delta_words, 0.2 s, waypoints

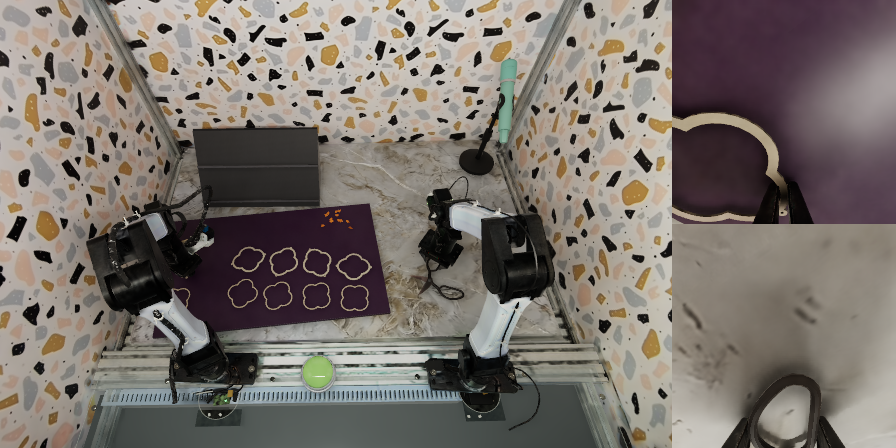R 261 913 491, 0 100 0, 80 0 -60, 39. L -429 903 462, -1 100 2, 84 2 -55, 5. Camera 928, -2 82 57, 100 2 0

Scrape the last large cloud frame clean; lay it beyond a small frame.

R close 39 L right 2 down 4 near 10 tipnear 3 ccw 1 tipright 1 close 5
